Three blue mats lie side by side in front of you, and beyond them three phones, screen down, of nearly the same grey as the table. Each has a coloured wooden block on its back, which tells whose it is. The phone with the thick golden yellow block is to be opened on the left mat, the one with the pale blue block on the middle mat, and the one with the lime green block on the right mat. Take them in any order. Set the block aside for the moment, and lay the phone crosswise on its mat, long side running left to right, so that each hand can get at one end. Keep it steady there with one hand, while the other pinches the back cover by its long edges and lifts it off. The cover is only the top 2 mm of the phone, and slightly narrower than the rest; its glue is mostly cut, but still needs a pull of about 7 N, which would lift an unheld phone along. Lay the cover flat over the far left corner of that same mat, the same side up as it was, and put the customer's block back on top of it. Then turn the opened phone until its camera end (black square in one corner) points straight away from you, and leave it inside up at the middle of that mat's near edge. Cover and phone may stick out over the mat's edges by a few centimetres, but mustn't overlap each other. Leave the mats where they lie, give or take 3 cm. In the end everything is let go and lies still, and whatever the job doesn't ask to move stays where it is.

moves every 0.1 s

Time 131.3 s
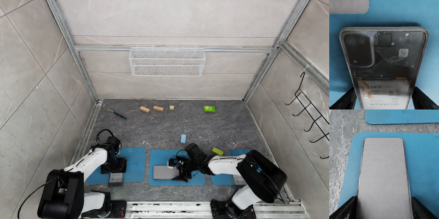C549 R511719326429570500499500600077 L434721328501600500600499506077

R502502498
R502502500
R502502500
R502502500
R502502500
R502502500
R502502499
R502502499
R501502499
R501502499
R501501499 L500499500500500500517
L500498500500500500517
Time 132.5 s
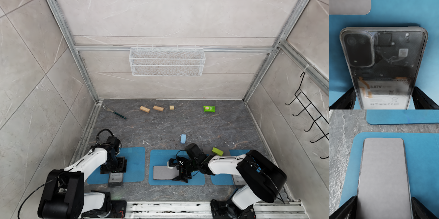C549 R511719326429570499499500600077 L434721328500600500600500506085

L500498500500500500514
hold
L503488498500502499500
L505476499501503499500
L512473503505510499500
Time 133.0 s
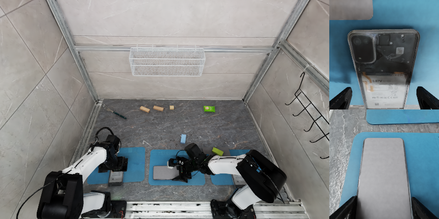C549 R511719326429570499499500600077 L435716330500600502600500504092

L519478505507516499500
L523489502508520499500
L524495503508521499500
L524497506510522498500
L524499507511522497500
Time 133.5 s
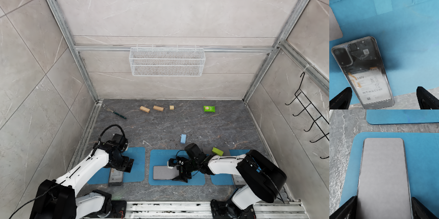C549 R511719326429570499499500600077 L443711331503599511597499477092

L525501508512522496500
L526502507512523495500
L528501508512523494500
L529500508512523493500
L530500507513524491500
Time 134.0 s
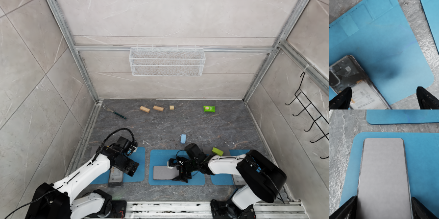C549 R511719326429570499499500600077 L452711332511597521587501451092

L532499506512524490500
L533499505512525489500
L535497505512525488500
L535498504511525487500
L535496503511526487500
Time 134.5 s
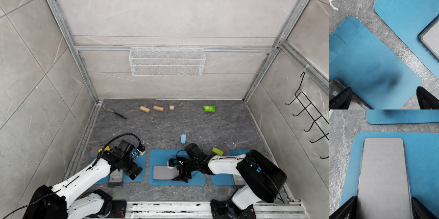C549 R511720326429570499499500600077 L460712332526593525570500428092

L536496502511526486500
L537495500510527485500
L537495498509527484500
L538494497509527484500
L538496495508527483500
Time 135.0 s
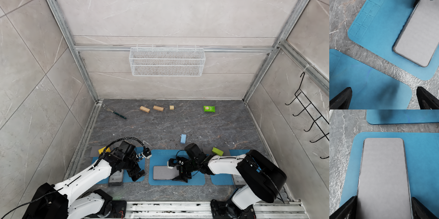C549 R511720326429570499499500600077 L470711331544587522546499411092

L538496493507528483500
L537497493506527483500
L535496493506524483500
L531496493505521484500
L527496493505518485500
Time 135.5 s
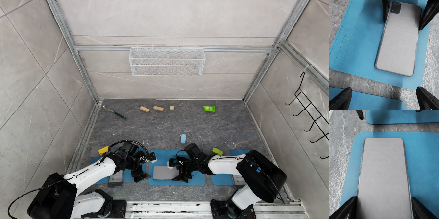C549 R511720326429570499499500600077 L479712329559580511521498402092

L523496493504516487500
L521497493503514488500
L520497493503513489500
L519497493502512489500
L518497493502511489500
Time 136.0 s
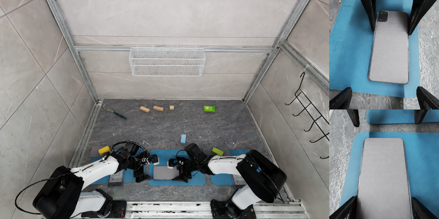C549 R511720326429570499499500600077 L483713327564576504509498400092

L515496494502509490500
L513495495502507491500
L511495495501505492500
L509496495501504493500
L509496495500504494500
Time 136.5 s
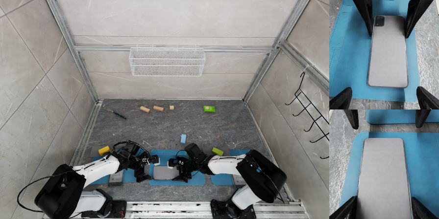C549 R511720326429570499499500600077 L485713327567574503505499400092

L508497495500504494500
L507497496500503495500
L505498498500502496500
L503498499
hold
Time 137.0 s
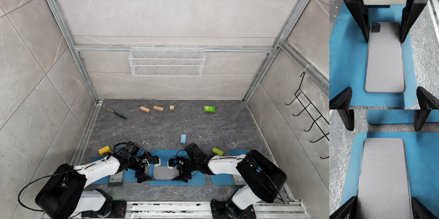C549 R511720326429570499499500600077 L487712326571571500502499400092

hold
hold
hold
L506503500
R500501499 L511506500500501501500
R500502499 L514507501
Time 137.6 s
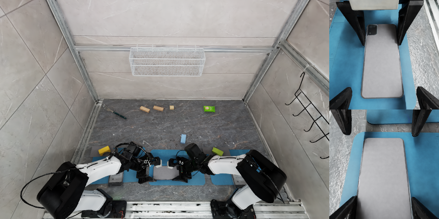C549 R511720326429570499499501600077 L489713325571570497498498400092

R501502500 L513506505
R501502500 L508504508502497500500
R501502500 L504505510502497500500
R501502499 L501507509502496501500
R501502499 L500509507501496502500
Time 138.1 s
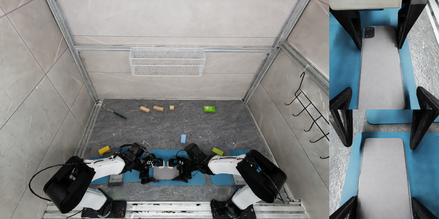C549 R511720326429570499499501600077 L492716325572570496497498400092

R500502499 L498509506501496502500
R500502499 L498508506501497502500
R501502499 L498506505501497502500
R501502500 L498504505501497502500
R501502500 L498503505501497502500
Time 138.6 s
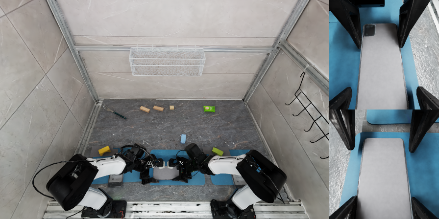C549 R511720326429570499499500600077 L492717325572570497497498400092

R501502499 L498503505501497502500
R500502499 L497503504501497502500
L497503504500497502500
R501502499 L498502502
L499501502
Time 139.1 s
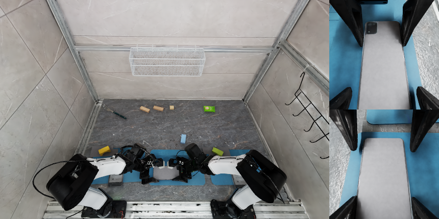C549 R511720326429570499499500600077 L492718326571571499499499400092

hold
hold
hold
hold
R501502499
L500499500500500500464
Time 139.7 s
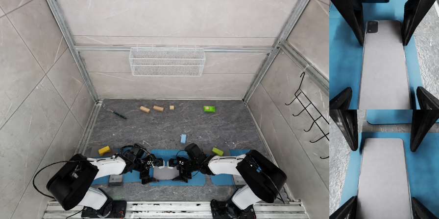C549 R511720326429570499499500600077 L492718326570571499500499400084

L500499500501500499464
L500499500500500499480
L500500500500500500488
L501500499500500500488
L501500499500500500488
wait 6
L500492500
L500485500
L500480500
